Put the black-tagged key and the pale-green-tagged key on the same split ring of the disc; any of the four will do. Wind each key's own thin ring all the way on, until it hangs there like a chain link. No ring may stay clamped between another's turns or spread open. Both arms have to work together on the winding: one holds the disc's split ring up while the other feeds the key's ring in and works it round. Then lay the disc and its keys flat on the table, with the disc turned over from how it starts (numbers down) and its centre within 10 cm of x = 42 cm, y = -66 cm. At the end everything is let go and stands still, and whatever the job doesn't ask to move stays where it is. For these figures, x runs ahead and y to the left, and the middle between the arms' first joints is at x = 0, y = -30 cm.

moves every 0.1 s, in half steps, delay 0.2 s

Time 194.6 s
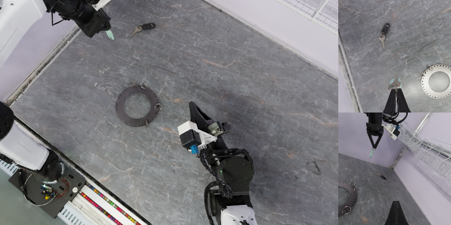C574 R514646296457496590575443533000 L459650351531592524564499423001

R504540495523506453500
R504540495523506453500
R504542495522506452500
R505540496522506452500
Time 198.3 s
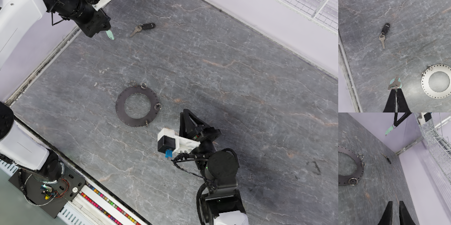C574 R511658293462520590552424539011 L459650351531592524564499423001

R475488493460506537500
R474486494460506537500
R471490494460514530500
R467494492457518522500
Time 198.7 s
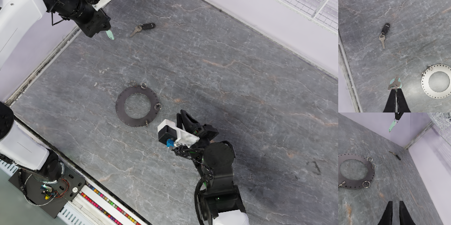C574 R508660293462532587565442550011 L459650351531592524564499423001

R463498490455524516500
R466504490455526513500
R472510488453530510500
R475522486452530508500
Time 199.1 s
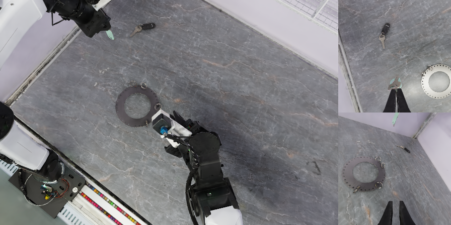C574 R504661293464544582572458555011 L459650351531592524564499423001

R475534486448532506500
R474546482446530505500
R475548479444530504500
R475544476446530505500
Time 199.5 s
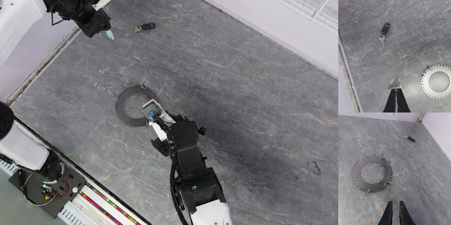C574 R498663293472560575582473551011 L459650351531592524564499423001

R477538475446532505500
R474536472446530505500
R475536469445530503500
R475538466445530503500
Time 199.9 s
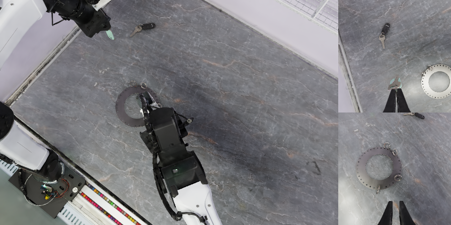C574 R493668293480575563589487544011 L459650351531592524564499423001

R477542465442530503500
R480544463442530503500
R485546466456522500500
R490544465467512499500
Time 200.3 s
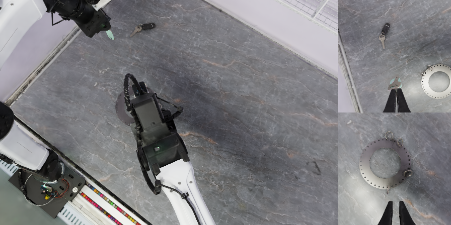C574 R488673293485587547594498533011 L459650351531592524564499423001

R490536465477504499500
R486524478486500501500
R485516486491500501500
R486514491491498501500
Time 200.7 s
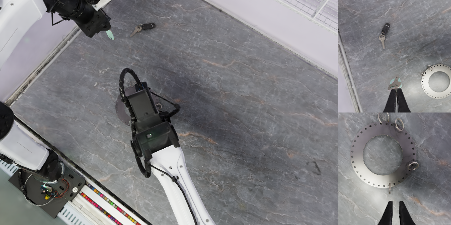C574 R487680292489592537597501526011 L459650351531592524564499423001

R485514493494498502500
R484514495494498502500
R483510497
R485506496
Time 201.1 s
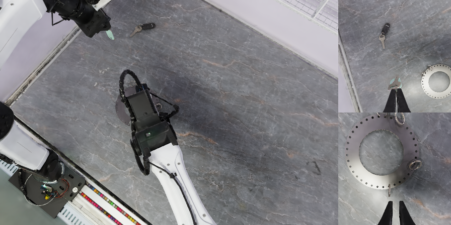C574 R487684292490593535597501525011 L459650351531592524564499423001

R485500493
R485494493
R485492493
R487492492
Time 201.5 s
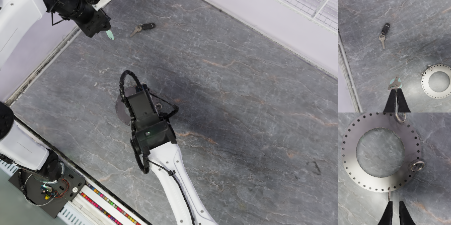C574 R487686292490593534597501525011 L459650351531592524564499423001

R487492492
R489494491
R493498490
R497504490
R501504492
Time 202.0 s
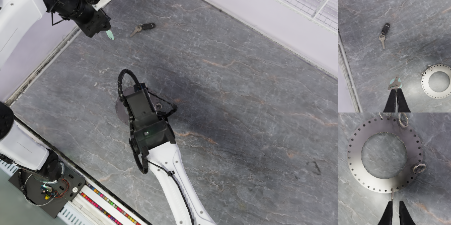C574 R485684293489593535597502525011 L459650351531592524564499423001

R502504496
hold
hold
hold
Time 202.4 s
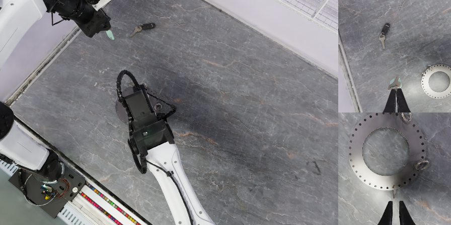C574 R485685291489594533597503526011 L459650351531592524564499423001

hold
R500500503499502506500
R498502504498504511500
R498504507496508515500
R495506506496508518500
R500510510498508514500
R501510514500506510500
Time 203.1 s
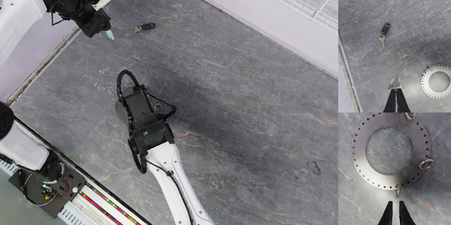C574 R484685291485594531597507524011 L459650351531592524564499423001

R501512512502504506500
R498514511
R499514513
R501516512
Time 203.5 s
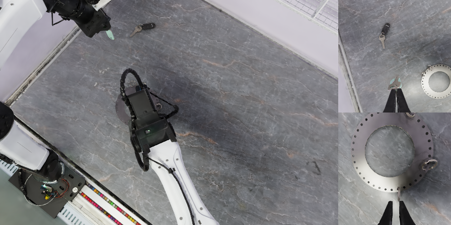C574 R483687291483594530597511522011 L459650351531592524564499423001

R503512510
R503508508
R505506506
R504508505
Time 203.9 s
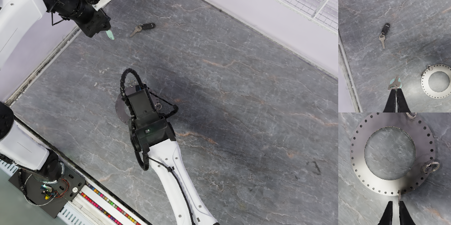C574 R483688292482593531597511522011 L459650351531592524564499423001

R504508505
R504506505
R505508504
R507508502
R504508499
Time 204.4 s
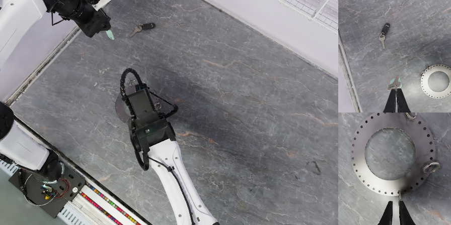C574 R483688293481593532597512522011 L459650351531592524564499423001

R503508498
R501506494
R501506494
R501502494
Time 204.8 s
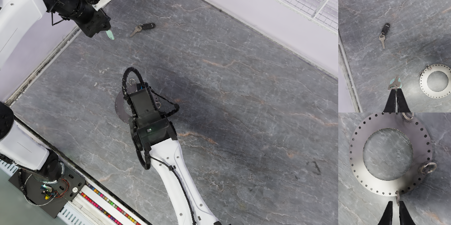C574 R483688294481593532597512521011 L459650351531592524564499423001

hold
hold
R500496500
R500496500
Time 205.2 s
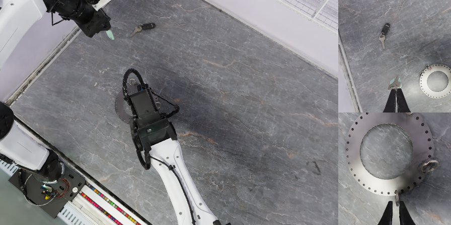C574 R484689293482593531597512521011 L459650351531592524564499423001

R500496500
R500496500
R500496500
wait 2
R500496500501498502500
R501496502500498503500
R501496502499498506500
R502496503499496506500
R504496505500496507500
R502498506499496506500
R499498506502496506500
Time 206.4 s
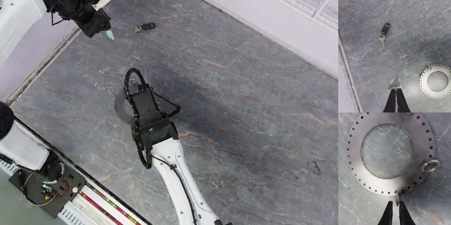C574 R483689293480593531597514521011 L459650351531592524564499423001

R498498507502496506500
R496498508502496506500
R497498510502496506500
R498500511502496506500
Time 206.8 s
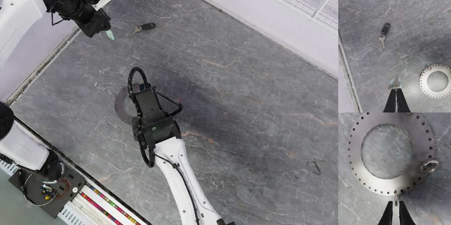C574 R484689293477593529596517522011 L459650351531592524564499423001

R497500512502496506500
R497500512504496505500
R494500512
R494500512
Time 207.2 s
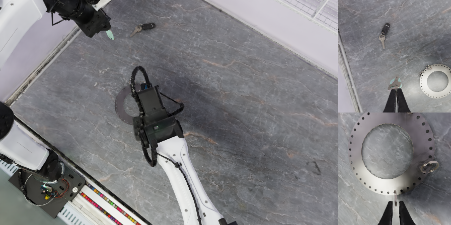C574 R484689293475593529596519522011 L459650351531592524564499423001

R495500511
R497500512
R497502510
R499502508
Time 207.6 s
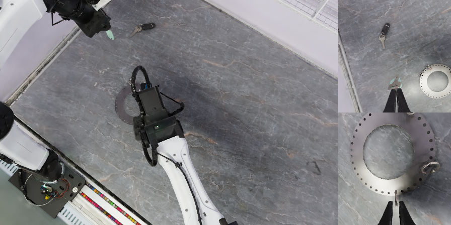C574 R484689293474592529595520523011 L459650351531592524564499423001

R498498507
R499496506
R498494504
R500496503
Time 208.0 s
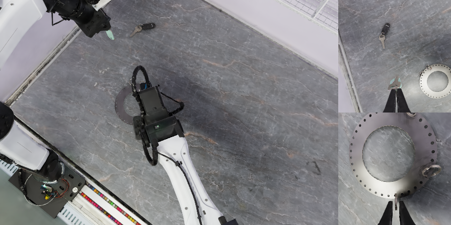C574 R484690294473592529595520524011 L459650351531592524564499423001

hold
hold
hold
R500500500
R500502503
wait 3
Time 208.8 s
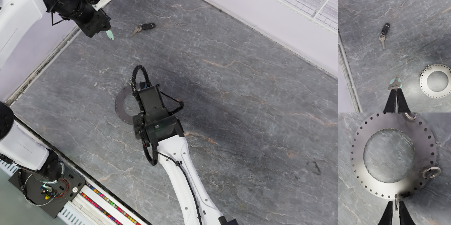C574 R483689295473592530595520524011 L459650351531592524564499423001

hold
R500502497497500500489
R502500499499500498489
hold
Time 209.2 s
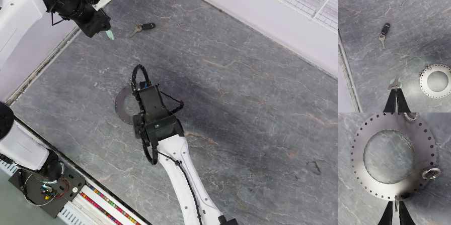C574 R483689295473592530595520524007 L459650351531592524564499423001

R502502496
R502502496
R502502496
hold
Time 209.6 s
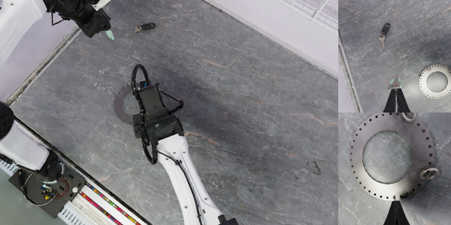C574 R483689295473591530595520524002 L459650351531592524564499423001

hold
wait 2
R500494500
R500490500
R500486500
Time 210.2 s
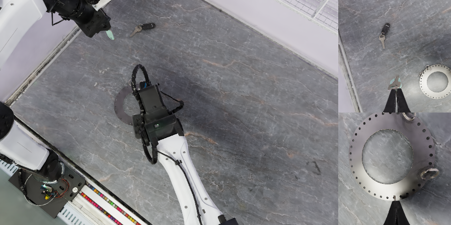C574 R483690295473592529595520524002 L459650351531592524564499423001

R500484500
R500482500
R500480500
R498482501
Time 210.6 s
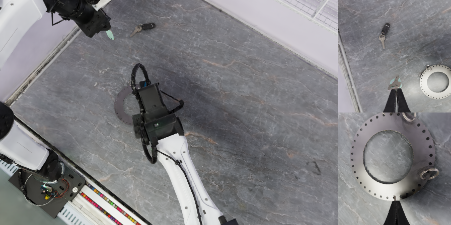C574 R483688295473592529595520524002 L459650351531592524564499423001

R498486501
R498486501
R498488501
R498488501
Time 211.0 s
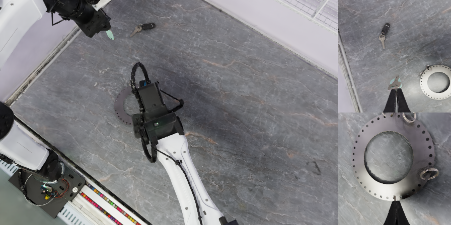C574 R484688295474592528595520524002 L459650351531592524564499423001

R500488503
R500488503
R500488503
R497488502
R498488501
R500490503
R500490503
R500490503
R500482503
R498474504
R498468504
R500468503
R500470500
R502472499
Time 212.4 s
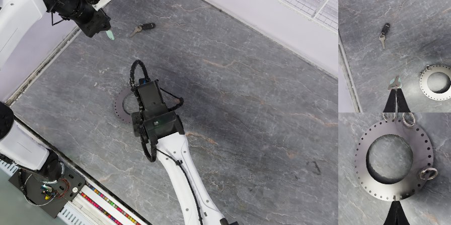C574 R483685296473592529595520524002 L459650351531592524564499423001

R502470499
R502474499
R502484496
R501494494
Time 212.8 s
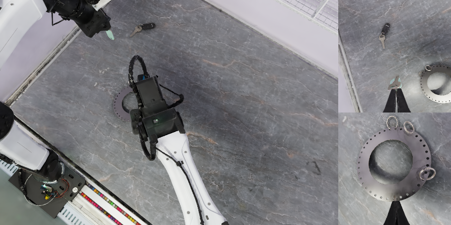C574 R483680296473591530595520524002 L459650351531592524564499423001

R502502493
R502502493
R502502496
hold
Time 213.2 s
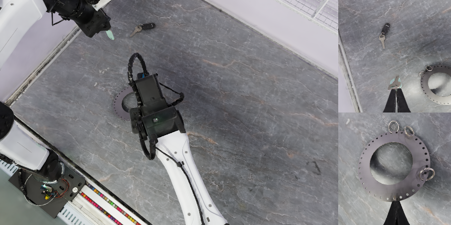C574 R483679296473592530595520524002 L459650351531592524564499423001

hold
hold
hold
hold
